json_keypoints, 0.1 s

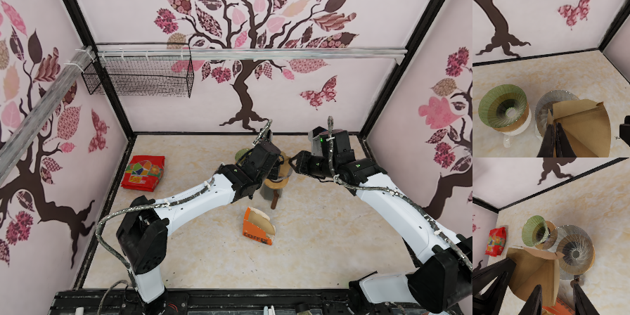R 357 -138 259, 63 42 -65, 8 -87 -49, 32. L 378 -50 256, 80 -35 -49, -32 -94 14, 0. Camera -152 57 885, 65 0 -76, 0 -100 0
{"right": {"points": [281.3, -188.5, 336.6, 355.4, -115.2, 271.9, 359.4, -160.0, 246.3]}, "left": {"points": [282.1, -8.5, 315.0, 374.7, -59.6, 257.4, 381.3, -40.5, 254.6]}}

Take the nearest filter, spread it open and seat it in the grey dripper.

{"right": {"points": [259.7, -205.8, 355.2, 331.5, -132.0, 288.3, 335.4, -176.9, 262.9]}, "left": {"points": [279.7, -10.4, 322.1, 372.7, -64.2, 267.7, 379.3, -45.7, 264.4]}}
